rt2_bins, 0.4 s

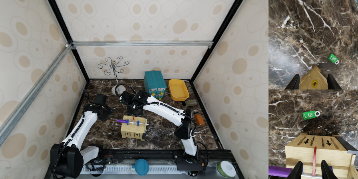R 228 70 198, 23 10 -97, -9 -99 -12, 33. L 253 249 137, 37 -16 -91, 70 -59 39, 44. Camera -137 68 883, 65 0 -76, 0 -100 1

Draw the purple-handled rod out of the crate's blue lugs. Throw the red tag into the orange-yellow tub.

0 128 127 128 126 128 127 168 112 113 143 93 166 145 133
